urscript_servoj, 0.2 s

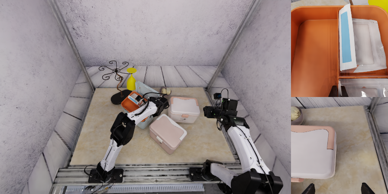R joints -10 62 57 -35 -5 -4, 329 -352 245, 76 -5 -65, -7 -100 0, 61. L joints -45 126 110 -73 -54 -99, 406 100 166, 58 58 -58, 77 -63 14, 3. Camera -121 75 900, 65 -2 -76, -2 -100 1
servoj([-0.1801, 1.0887, 0.9876, -0.6154, -0.0823, -0.0722]) # right
rq_move(83) # right
servoj([-0.7786, 2.2017, 1.9235, -1.2787, -0.9417, -1.7260]) # left
rq_move(247) # left

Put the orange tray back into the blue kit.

rq_move(81) # right
servoj([-0.8024, 2.1586, 1.8723, -1.2850, -0.9383, -1.7806]) # left
rq_move(255) # left
